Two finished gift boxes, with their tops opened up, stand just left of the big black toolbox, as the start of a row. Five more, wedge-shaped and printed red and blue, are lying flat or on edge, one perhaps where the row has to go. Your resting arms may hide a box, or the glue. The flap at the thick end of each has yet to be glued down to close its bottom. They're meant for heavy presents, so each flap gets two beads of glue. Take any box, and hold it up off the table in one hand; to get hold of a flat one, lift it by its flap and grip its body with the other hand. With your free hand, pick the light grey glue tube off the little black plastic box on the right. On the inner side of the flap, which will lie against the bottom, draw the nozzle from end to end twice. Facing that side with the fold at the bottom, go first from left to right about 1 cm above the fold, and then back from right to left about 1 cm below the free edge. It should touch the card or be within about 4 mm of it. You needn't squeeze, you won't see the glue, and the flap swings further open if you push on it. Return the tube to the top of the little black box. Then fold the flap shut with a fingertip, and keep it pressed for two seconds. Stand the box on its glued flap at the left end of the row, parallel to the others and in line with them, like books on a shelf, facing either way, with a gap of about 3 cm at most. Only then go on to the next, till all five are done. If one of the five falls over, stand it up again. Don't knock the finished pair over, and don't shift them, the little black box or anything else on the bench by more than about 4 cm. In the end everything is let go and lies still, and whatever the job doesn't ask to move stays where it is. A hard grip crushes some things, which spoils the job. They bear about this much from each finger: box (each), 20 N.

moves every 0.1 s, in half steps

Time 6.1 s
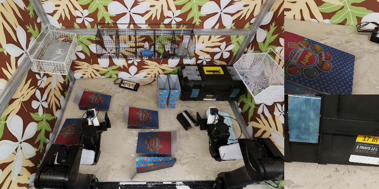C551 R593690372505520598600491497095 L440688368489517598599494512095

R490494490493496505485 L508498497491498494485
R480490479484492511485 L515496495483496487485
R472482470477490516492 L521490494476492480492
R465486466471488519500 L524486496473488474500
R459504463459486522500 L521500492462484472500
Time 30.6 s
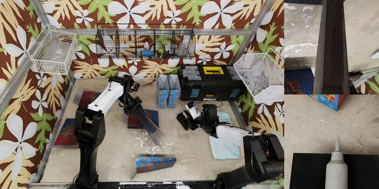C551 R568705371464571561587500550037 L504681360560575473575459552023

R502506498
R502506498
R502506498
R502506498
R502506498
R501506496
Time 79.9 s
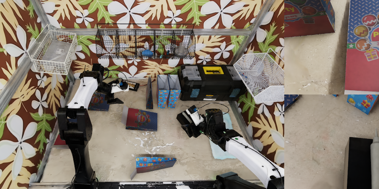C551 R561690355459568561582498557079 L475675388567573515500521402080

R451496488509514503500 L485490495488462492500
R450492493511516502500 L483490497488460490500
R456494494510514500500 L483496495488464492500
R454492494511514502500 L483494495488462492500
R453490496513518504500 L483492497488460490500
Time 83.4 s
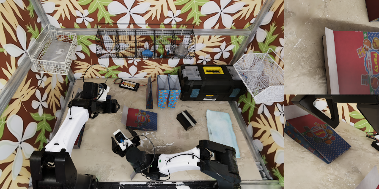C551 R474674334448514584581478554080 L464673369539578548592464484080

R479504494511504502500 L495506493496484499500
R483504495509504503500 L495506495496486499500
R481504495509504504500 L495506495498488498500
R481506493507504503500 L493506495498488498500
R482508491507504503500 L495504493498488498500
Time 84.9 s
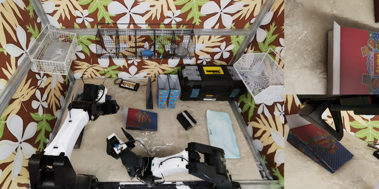C551 R469674333449508585582476552080 L463674367536580549592462495080

L500498502
hold
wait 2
L513524514498500498500
L523548528497502494500
L526554532497502494500
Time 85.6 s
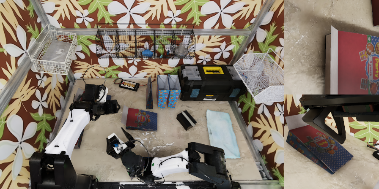C551 R469674333449507586582476551080 L464677369536579549592461494080

L529570537493502493500
L534572543494502491500
L534558541499504492500
L536564540496504491500
L538562542498504490500
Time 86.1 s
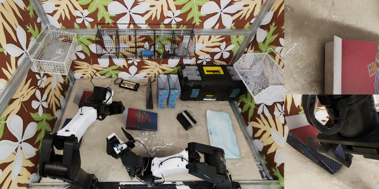C551 R469674333449507586582476551080 L469689376539579547591459495080

L535558538498504488500
L536556528496504491500
L534546520499504492500
L529532515499502494500
L526534512
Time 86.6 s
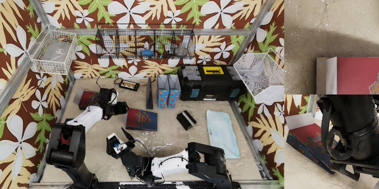C551 R469674333449507586582476551080 L474696380542578547589456493080

L522534510
L522540508
L515536503
L513534502
L509532504
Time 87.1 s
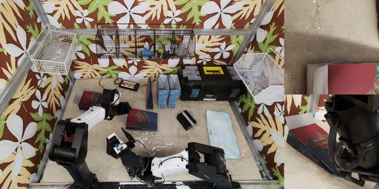C551 R469674333449507586582476551080 L477698382543577547589454493080

L511536504
L513540504494500501500
L513540502494500501500
L508534501
L504530501
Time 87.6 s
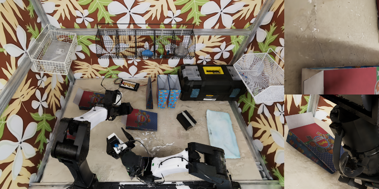C551 R469674333449508586582476551080 L479701382544577547589454493080

L502526500
L502526500494500503500
L502526498494500503500
L502526498492500501500
L500522498494500501500
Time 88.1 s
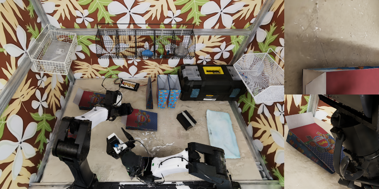C551 R469674333449508586582476551080 L480703382543578546589455493080

L500512498
hold
hold
hold
L500498500500500500460
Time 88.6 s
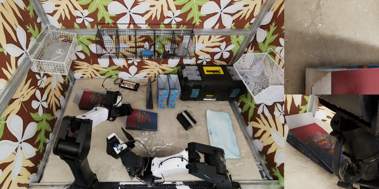C551 R469674333449508586582476551080 L479704382543578545589455494070

L500498500500500500460
L500498500500500500460
L500498500500500500465
L500498500500500500474
L500498500500500500493
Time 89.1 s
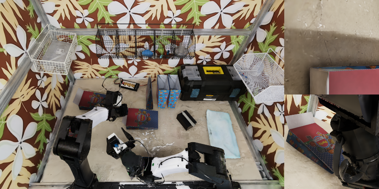C551 R469674333449508586582476551080 L479704382543578545589455494002

hold
hold
hold
hold
hold
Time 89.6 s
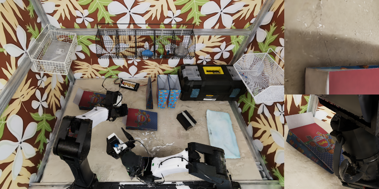C551 R469674333449508586582476551080 L479704382543578545589455494002

hold
hold
R496502503500502500516 L500498500500500500496
R493502505500502500516
R489500506502504500508 L500492500
R487496508 L502484500500500500508
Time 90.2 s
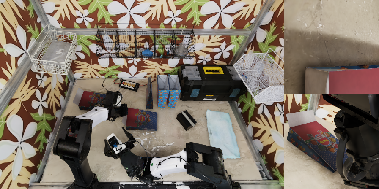C551 R468675333449508586582475551095 L479704382543578545589455494001

R487492508502506502500 L503464495498500502500
R490492510502508502500 L504442491
R492492510502508502500 L489428473498496513500
R496494509502508502500 L472418456498492521500
R497496509500508502500 L468432455496492523500
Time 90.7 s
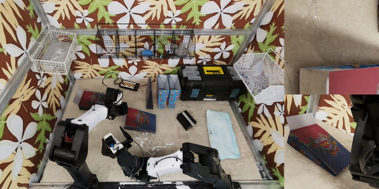C551 R465675334450507586583475550095 L479695378538582544591460496002

R497494509500508502500 L452440458493486528500
R496494511500508502500 L440448460489482530500
R497494509502508502500 L441458466489484528500
R497496509502508502500 L436448471491480528500
R496496509502508500500 L429440476493474528500
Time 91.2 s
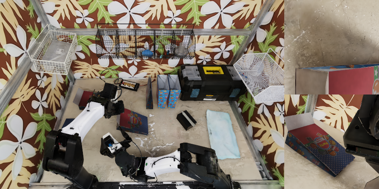C551 R464676335452507587584475548095 L470686373521589541597475505001

R497492509500508502500 L436446481494476525500
R496490509500508502500 L432438486496472523500
R497492509502508502500 L425434489496468523500
R497496509502508502500 L430440492498470521500
R497500509502508502500 L430438494500468520500
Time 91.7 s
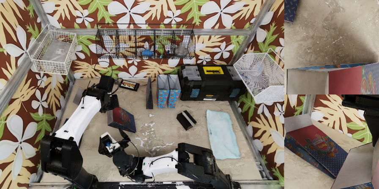C551 R462676336454506588585475546095 L461675373503591542597488519001

R497494509500508502500 L435444489498468521500
R497490509501508504500 L437444491497468519500
R499488508501506504500 L450464495499476514500
R501492506500506502500 L456478494496478513500
R501496506500506502500 L462486493494480511500
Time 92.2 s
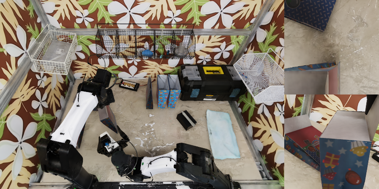C551 R461676336455506589586475545095 L454665372491590543595495531002

R501496506500506502500 L465478496498480511500
R501496506500506502500 L467476500499482508500
R501496506 L469480497499484508500
R501496504 L471484499499486508500
R499500504 L471486499499486508500
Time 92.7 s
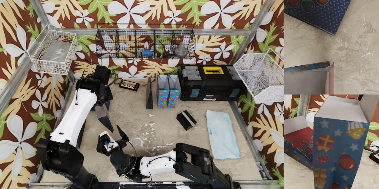C551 R461675337457505590587476543095 L451660372485589543593498537002

L472486501499486508500
R498502502 L474486501499486506500
L476492502499488506500
L480496500499490504500
L482500501497492505500
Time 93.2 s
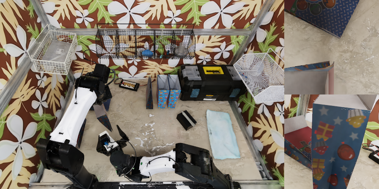C551 R461675337457505590587476543095 L450658372482589543592499540002

L482500501499492504500
L484500503499492504500
L484500503499494504500
L486500502499494504500
L490500502
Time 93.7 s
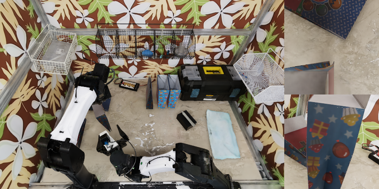C551 R461675337457505590587476543095 L448659372480589541591501542002

L496500501
hold
hold
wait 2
R491492508496496511495
R486482513490490522495
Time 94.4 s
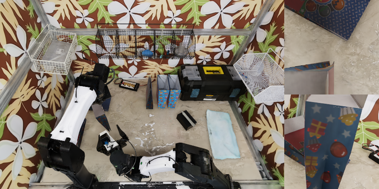C551 R461675338457505590588478543092 L448659372479589541590502543002

R475482531488488524495
R469484542490488522495
R460488550493490516495
R459500546496492509495
R464510537498492500495
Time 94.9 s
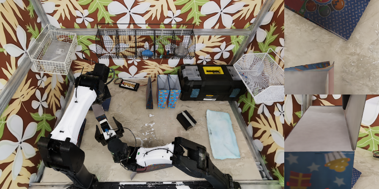C551 R456672348455503589589491545083 L448659372479589541590502543002

R475512519498492498495
R478508516500492498495
R480504514500494498495
R478502516500494500495
R482502515500496498495
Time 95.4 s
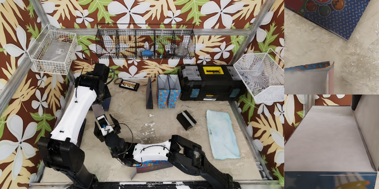C551 R452673353454504589588491547074 L448659372479589541590502543002

R486504513500496498495
R486504513500496498495
R486504511500496498495
R486504513500496498495
R489504506500496498495
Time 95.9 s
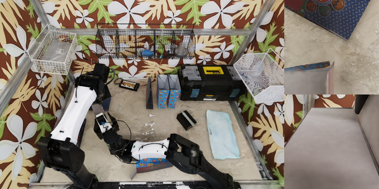C551 R450673356454504589588491547064 L448659372479589541590502543002

R492502501500496500495
R493502497500496500495
R493502497500496500495
R495502497500496500495
R495500497500496500495
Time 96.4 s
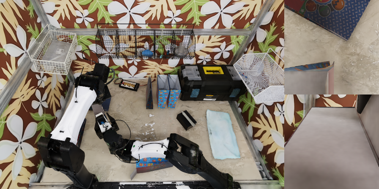C551 R450673356453505588588490547055 L448659372479589541590502543002

R495500497500496500495
R498500498500498500495
R500500498500498500495
R500500500500500500495
R500500500500500500495
